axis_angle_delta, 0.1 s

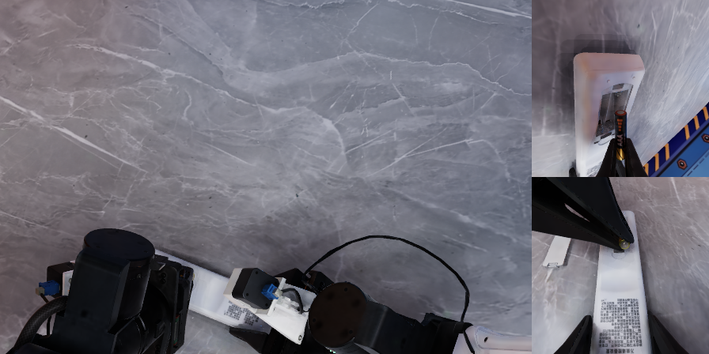R 247 -18 16, 51 63 -59, 76 -65 -4, 48. L 300 45 43, 36 -45 -82, 76 -37 54, 9. Camera 150 -3 768, 30 -10 -95, -32 -95 0

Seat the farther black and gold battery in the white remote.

right position: 0.0 0.0 0.0; rotation: 0.43 -0.14 0.89 0.2; gripper: 0.4
left position: 0.0 0.4 -0.5; rotation: 0.14 0.66 0.74 1.2; gripper: 0.0
